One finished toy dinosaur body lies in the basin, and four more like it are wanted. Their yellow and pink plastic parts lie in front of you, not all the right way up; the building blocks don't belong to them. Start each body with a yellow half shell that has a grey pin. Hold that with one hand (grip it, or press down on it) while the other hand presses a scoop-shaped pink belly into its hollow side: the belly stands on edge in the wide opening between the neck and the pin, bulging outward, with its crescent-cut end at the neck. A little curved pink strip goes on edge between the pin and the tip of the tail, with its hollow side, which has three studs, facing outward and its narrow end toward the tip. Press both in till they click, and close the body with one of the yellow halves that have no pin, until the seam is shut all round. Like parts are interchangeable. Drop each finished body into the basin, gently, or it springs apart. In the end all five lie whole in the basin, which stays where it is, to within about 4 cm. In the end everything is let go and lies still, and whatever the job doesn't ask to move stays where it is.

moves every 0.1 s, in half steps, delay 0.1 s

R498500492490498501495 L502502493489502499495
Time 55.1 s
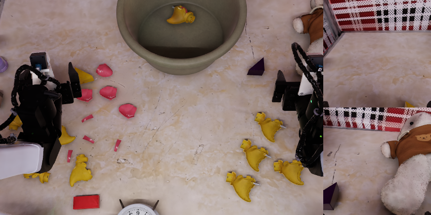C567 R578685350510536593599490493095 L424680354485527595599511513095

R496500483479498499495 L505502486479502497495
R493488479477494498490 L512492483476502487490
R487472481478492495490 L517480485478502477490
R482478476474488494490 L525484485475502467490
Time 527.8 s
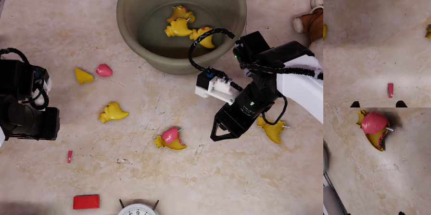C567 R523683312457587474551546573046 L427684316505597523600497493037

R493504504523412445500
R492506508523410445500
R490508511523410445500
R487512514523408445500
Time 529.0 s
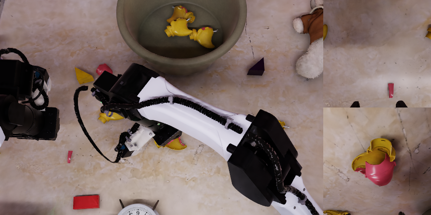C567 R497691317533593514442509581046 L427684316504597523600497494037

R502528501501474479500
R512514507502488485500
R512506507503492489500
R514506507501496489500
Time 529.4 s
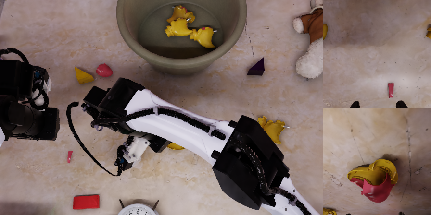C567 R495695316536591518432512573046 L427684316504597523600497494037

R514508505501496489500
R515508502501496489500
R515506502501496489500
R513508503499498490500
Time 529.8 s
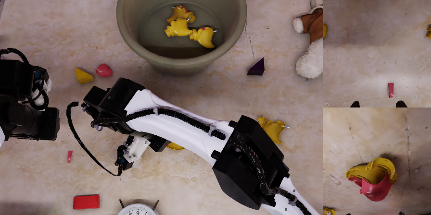C567 R495695317537591519432512572046 L427684316504597523600497494037

R511506501498498492500
R508504498499500494500
R506498499
R504494499
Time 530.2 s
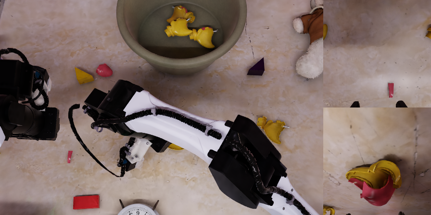C567 R496697317540590520432515571046 L427684316504597523600497494037

R502494500
R500494498
R500496498
R498496500
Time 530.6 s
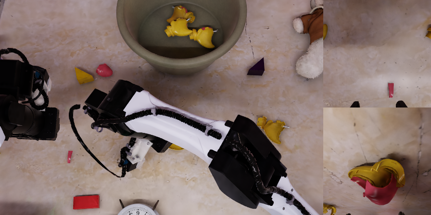C567 R497696317541589519432516571046 L427684316504597523600497494037

R498496500
R498496500
R496496501
R498496500
R496496501
R498496500
R498496500
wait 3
R491502498497496505500 L498468523515504502500
R483506498496492507500 L498434548530506503500
R483512498494492510500 L501430535547516507500
R483518498494492510500 L507446511559524512500
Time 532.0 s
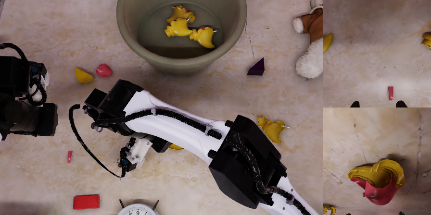C567 R496697317540590519431516571046 L427678319504595531600498492037

R489522499496494507500 L510488475557530514500
R493524498497496505500 L513518460551532516500
R496522499 L511538462545532515500
R496522501 L512544466543532516500
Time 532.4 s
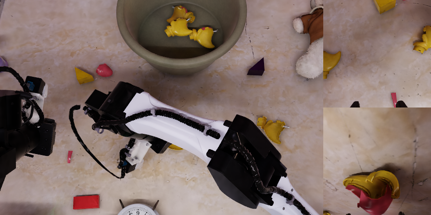C567 R495699316538591519430515569046 L429675313506582556597508479037

R500522500 L509546471541530514500
R500522500 L509548471536528514500
R500520500 L506536484532522513500
R500516502 L508528492527518510500
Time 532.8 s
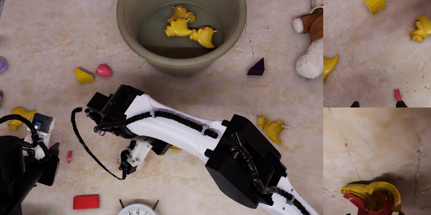C567 R496702316538591519429515569046 L429683306509569572593520469037

R500516502 L509516502518512506500
R502514501 L508508508511510501500
R501510504 L509506510504506499500
R503508503 L509506510504506499500
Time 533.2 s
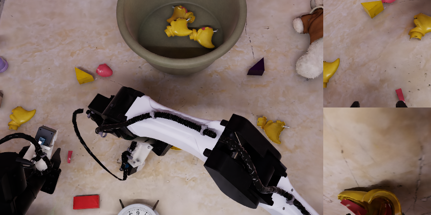C567 R496704316537591519429515569046 L429685304510563577591526467037

R500506502 L508508508503504497500
R500504500 L508508508
L508506506
L505502505
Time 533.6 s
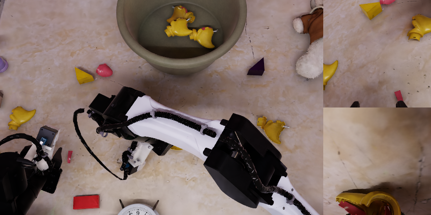C567 R496704317537591519429514569046 L429686305511563577590526466037

L503500503
hold
R499496502
R500496502
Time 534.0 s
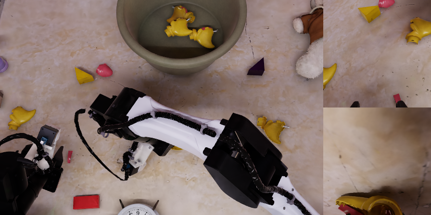C567 R496705316536591519428515568046 L430685306512562578590526465037

hold
hold
hold
hold
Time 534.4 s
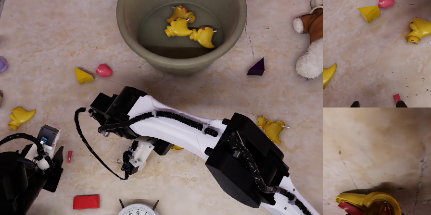C567 R496704317536591519428514568046 L430685306512562578590526465037

R500502500500500498495
R500502500500500498495
R500502500500500498495
R500502498500500500495
R500502500500500500495
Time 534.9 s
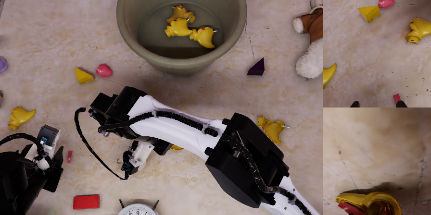C567 R496704317536591519428514568040 L430685306512562578590526465037

R500502498500500500495
R500502500500500498495
R500500500500500500495
R500500498500500500495
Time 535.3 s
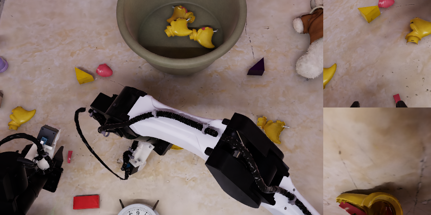C567 R496704317536591519428514568035 L430685306512562578590526465037

R500502498500500500495
R500502498500500500508
hold
hold
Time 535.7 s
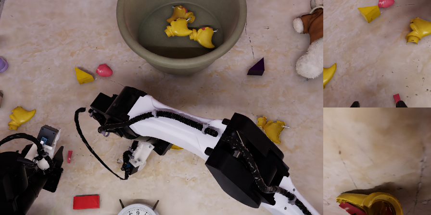C567 R496704317536591519428514568035 L430685305512562578590526465037

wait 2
R504494499
R508488498500500498500
R500478508508502508500
R490466517517504516500
R502458510527512526500
R514450505537522532500
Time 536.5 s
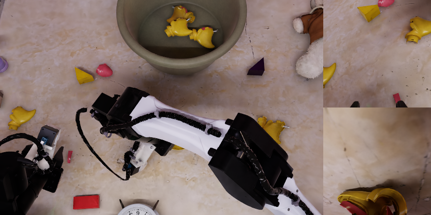C567 R497703316534592520428511569035 L430686305512562578590526465037

R530450497547534538500
R530452503554544544500
R531458507558552551500
R529460507562556557500
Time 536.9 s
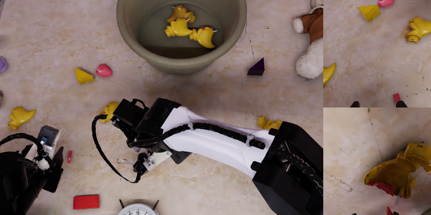C567 R506697313525592532440489579035 L430686305512562578590526465037

R525460510563560562500
R524460515562562567500
R521460519562564573500
R522460521561566578500
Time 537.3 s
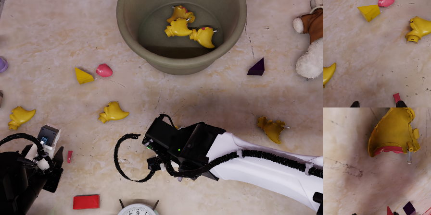C567 R516693310515586549469457585035 L430686305512562578590526465037

R518460524559564580500 L523480517511508501500
R517460527558564582500 L544462534523516500500
R514460530556562585500 L583458537524530496500
R514460530554560585500 L608456537525536492500
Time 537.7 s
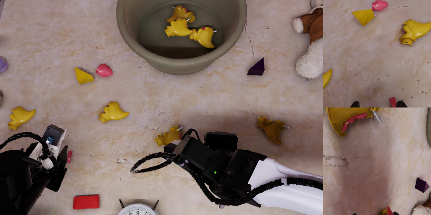C567 R525691310506576565511435575035 L434685307517561577587528459037

R510460531553556586500 L621464529520538489500
R510458531551552586500 L624470525517536485500
R506458532548548585500 L619472524515534486500
R506458532546546583500 L617470522515532484500
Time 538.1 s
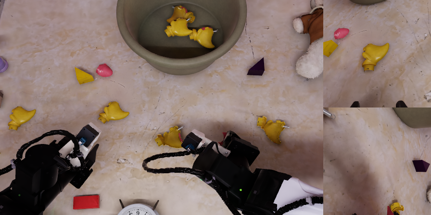C567 R531690310501563577549432555035 L453686308536560571574528439037

R504458532543542582500 L619468522515532484500
R506458533540540579500 L626460524516534482500
R504456532539536575500 L629456529518536481500
R502456534537536573500 L634454532520536481500
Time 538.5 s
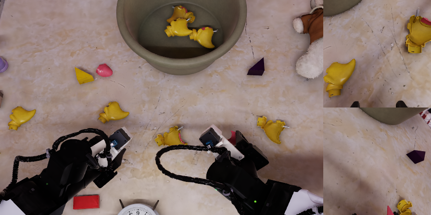C567 R534691312498552585575444536035 L468692308547564561561526425037

R504458532536534569500 L626464532518532483500
R506466532533532566500 L617478532517528485500
R505468530532528560500 L587498526510520489500
R505468530531526558500 L560512518506514492500
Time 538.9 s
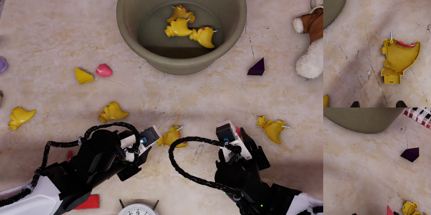C567 R536690314497542591590462520035 L483696311554565553550526417037

R503466528531526558500 L540506511504508493500
R503466528529524557500 L533498508504506493500
R503466528528524555500 L531482507506506492500
R505468528528522555500 L529476507506506490500
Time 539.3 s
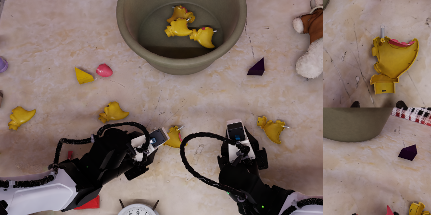C567 R536691316498535594597479510035 L485702312554567551548525416037

R500482525524518546500 L529474507508506490500
R499494521519514541500 L529474507508506490500
R490494535518514532500 L527474508506506492500
R486492549518514529500 L526476506506506492500
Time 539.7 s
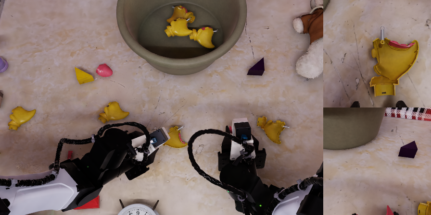C567 R537694319500531595600491503035 L486702312555566551547525416037

R486502543516512521500 L522478505504504493500
R490510527510508514500 L515488500503502495500
R497514511506504509500 L506494500
R500508506506504509500
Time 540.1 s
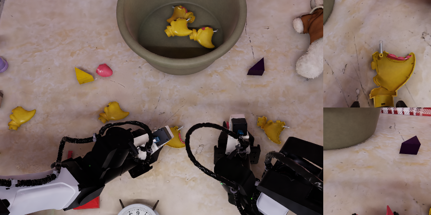C567 R536700323504531595600492499035 L488699313558564551546526415037

R496496509509504510500
R494488510509504512500
R495482512510504514500
R496484509509504512500
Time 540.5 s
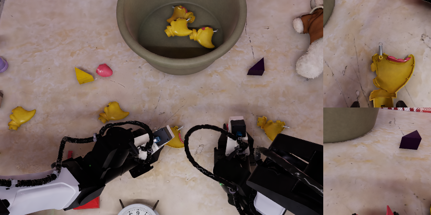C567 R537702323504531595600491499035 L489699313558563551546526415037

R496484509509504512500
R496484509509504512500
R496486509509504510500
R500488506506504509500
